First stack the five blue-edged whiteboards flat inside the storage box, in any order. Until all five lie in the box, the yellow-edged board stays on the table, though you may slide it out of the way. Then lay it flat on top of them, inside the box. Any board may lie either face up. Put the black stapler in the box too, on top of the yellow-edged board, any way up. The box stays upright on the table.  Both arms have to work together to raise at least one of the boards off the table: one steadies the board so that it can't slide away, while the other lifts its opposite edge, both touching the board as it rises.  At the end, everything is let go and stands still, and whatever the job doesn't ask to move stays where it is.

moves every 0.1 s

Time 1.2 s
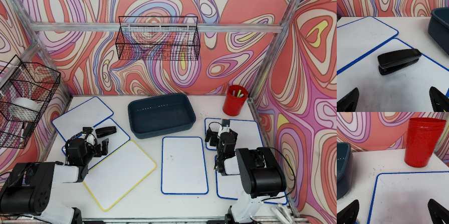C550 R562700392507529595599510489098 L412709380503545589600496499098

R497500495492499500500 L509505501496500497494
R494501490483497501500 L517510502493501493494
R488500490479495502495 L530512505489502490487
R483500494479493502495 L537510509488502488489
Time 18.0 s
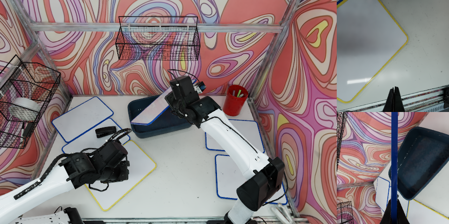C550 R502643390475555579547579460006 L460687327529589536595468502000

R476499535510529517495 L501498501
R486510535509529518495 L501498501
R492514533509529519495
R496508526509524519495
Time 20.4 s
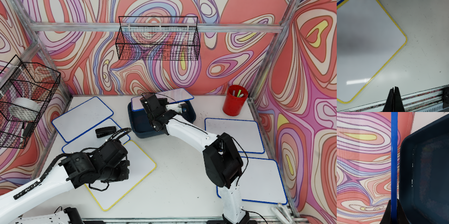C550 R495668408514541590506591458006 L460686328530588536595467502000

R499499500501502504495
hold
hold
hold
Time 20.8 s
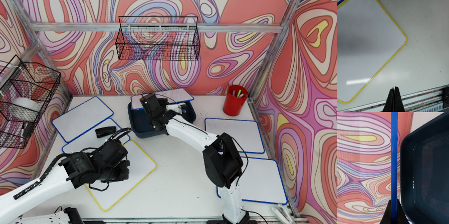C550 R495668408515540590503591459006 L460686328530588536595467502000

hold
R501499503500498499495
R503500505500497499495
R502515505500497499495
R501531505499497499495
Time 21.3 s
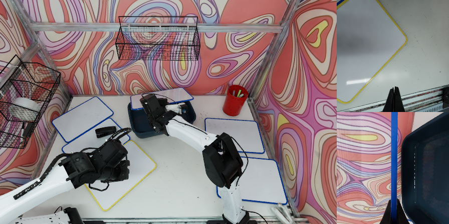C550 R495669408514539591503592460006 L460686328530588536595467502000

R500535504498497499495
R499538505499497500495
R499539506
R499535506
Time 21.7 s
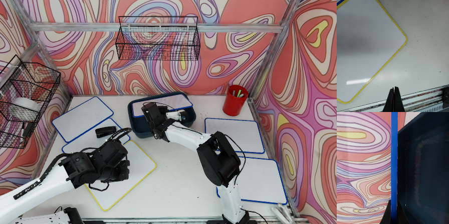C550 R495680408514540590504591459006 L460686328530588536595467502000

R499537507
R499537507
R499531507
R499525508
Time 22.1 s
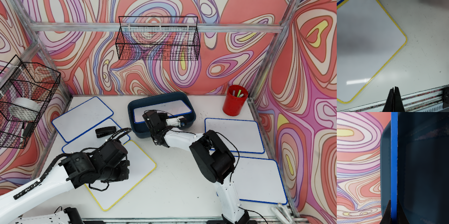C550 R495694409514540590505591459006 L460686328530588536595467502000

R499516508
R499509508
R500511506494495500516
R501516503487492499516
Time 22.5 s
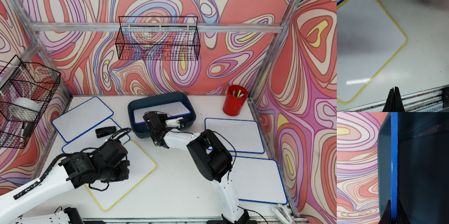C550 R494696411512541591503591459014 L460686328530588536595467502000

R501515503481490499529
R500513503476488499517
R499514500473487499525
R500520495471487499517
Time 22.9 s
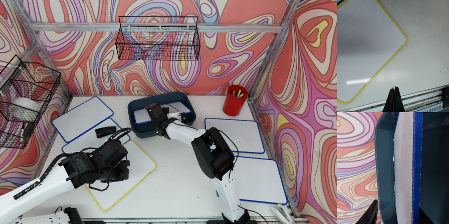C550 R494693415504552585504585448049 L460686328530588536595467502000

R502529490468487498518
R503534486466487497510
R504534483466488498505
R506533481467488498500
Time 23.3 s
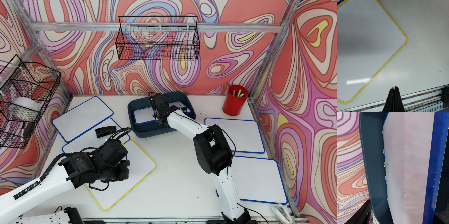C550 R493696416496570572508572431063 L460686328530588536595467502000

R508526477473491498500
R509520474479493497500
R510511472485495497500
R508501475489496498500
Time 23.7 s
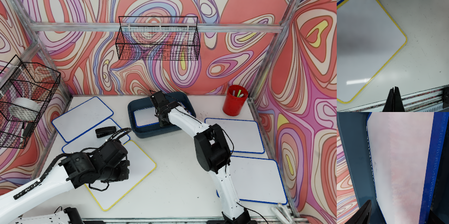C550 R494699413495579561512561422063 L460686328530588536595467502000

R508491477491496499500
R509481477493497499500
R508461480494497500500
R507445483495497500500
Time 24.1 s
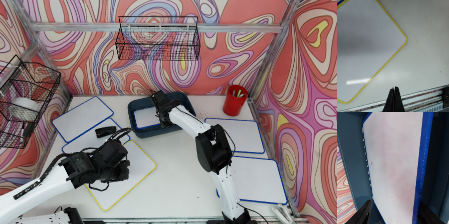C550 R495696410496581558513558420063 L460686328530588536595467502000

R505452487496497501500
R506469486496497501500
R509494482493497498500
R509504482491497497500
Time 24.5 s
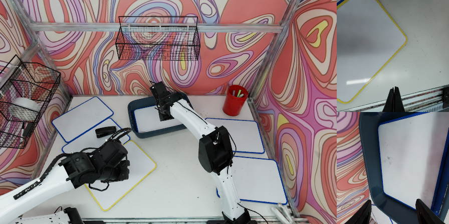C550 R495685411494579561511562422063 L460686328530588536595467502000

R508504483492497498500
R507503485492497498500
R506502487494498499500
R504500489496498499500
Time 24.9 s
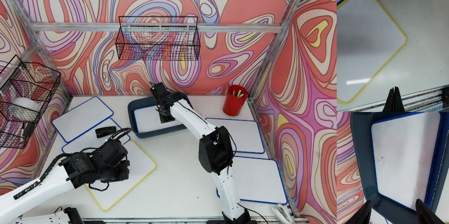C550 R495686408494582557514557419063 L460686328530588536595467502000

R502497493
R501498497
hold
R500502501
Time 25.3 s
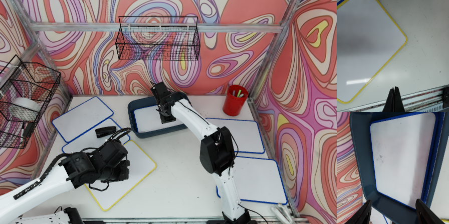C550 R496685406493583556515556418063 L460686328530588536595467502000

R500502501
R500502501
R500502501
R500502501
R500502501
R500502501
R500502501
hold
hold
R499500502
R499499502
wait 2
R513498503500497496500
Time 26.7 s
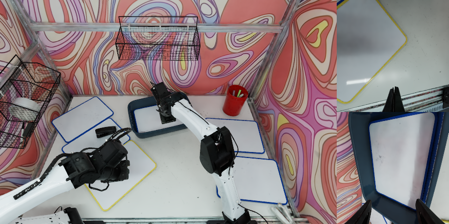C550 R496686406493583555515556418063 L460686328530588536595467502000

R526497504500495492500
R540495504499493489495
R548492502499493488495
R549487499500492488500
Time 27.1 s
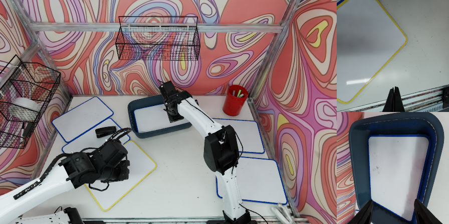C550 R507687409498584554523552418059 L460686328530588536595467502000

R535486496500493490500
R533487494500492490495
R537490493499492489495
R544492491497492488500
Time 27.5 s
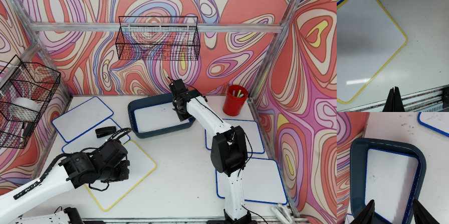C550 R518685408503585553533549420054 L460686328530588536595467502000

R536490494499494491500
R537490493498494491500
R538492489497493490500
R542492487496492488500
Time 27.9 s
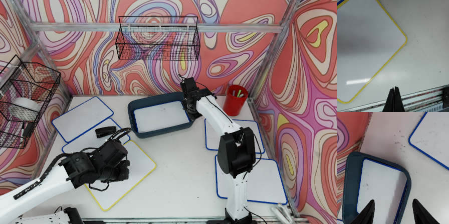C550 R530683407507585552541545420054 L460686328530588536595467502000

R533493488497494490500
R536492487497494490492
R537494484496493490492
R543494481495492489500
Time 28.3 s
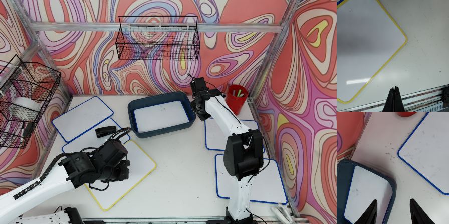C550 R541683404512586549549538421047 L460686328530588536595467502000

R534493485496494491500
R534493484496493491500
R534495481495492490500
R539497476493491489500
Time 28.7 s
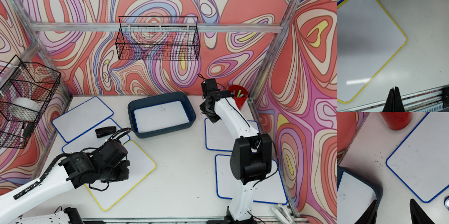C550 R553682400516587547556531423047 L460686328530588536595467502000

R531495481495493492500
R532495480495493491492
R532497477494492491492
R537498473493491490495
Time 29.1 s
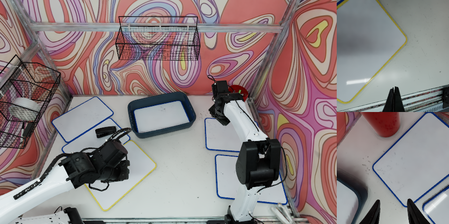C550 R563681395521588543562522425039 L460686328530588536595467502000

R529496479494493492500
R529497478494493492495
R530500476493491491500
R535503471491490491500
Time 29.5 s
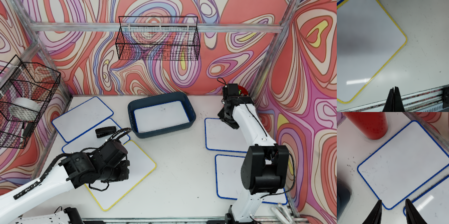C550 R573682388525589539568513428034 L460686328530588536595467502000

R528500479494493493500
R528501481494492492495
R528506481493491492495
R534510478491489491500
